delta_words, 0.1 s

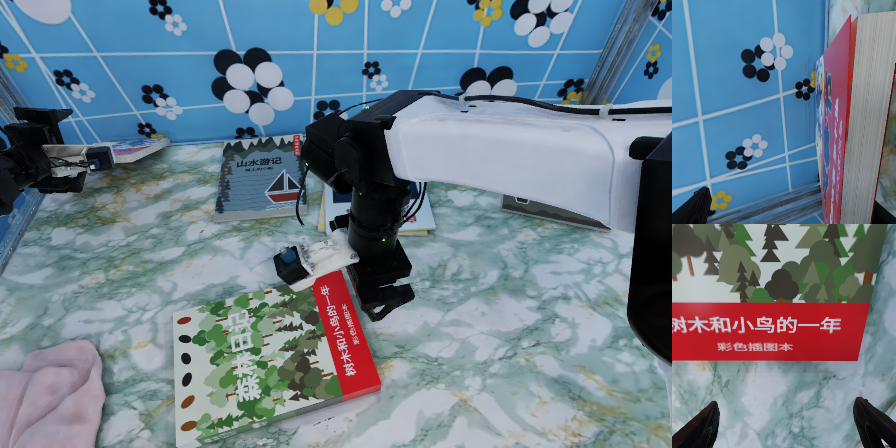R 24 469 298, -7 100 -3, -29 1 96, 93. L -466 422 566, 10 33 94, -4 94 -33, 93. Camera 542, -2 76 65, 100 3 0

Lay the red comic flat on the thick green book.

R right 0 open 1 L left 1 down 23 tipnear 2 ccw 1
